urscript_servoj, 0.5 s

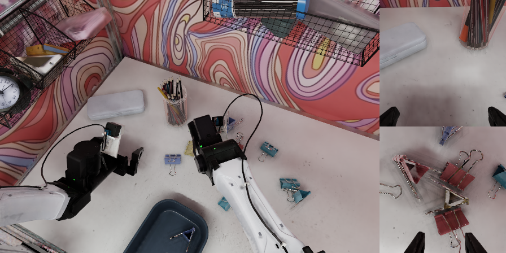R joints 44 138 119 -54 23 16, 437 13 74, 48 -10 -87, 31 -91 28, 43. L joints -1 89 19 41 -2 1, 366 304 67, 87 2 -49, 1 -100 -2, 93. Camera 135 -10 722, 48 21 -85, 40 -92 0
servoj([0.7607, 2.4043, 2.0810, -0.9356, 0.4085, 0.2876]) # right
rq_move(139) # right
servoj([-0.0121, 1.5529, 0.3298, 0.7122, -0.0389, 0.0230]) # left
rq_move(1) # left

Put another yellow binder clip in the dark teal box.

servoj([0.7518, 2.4015, 2.0986, -0.9110, 0.4483, 0.2924]) # right
rq_move(138) # right
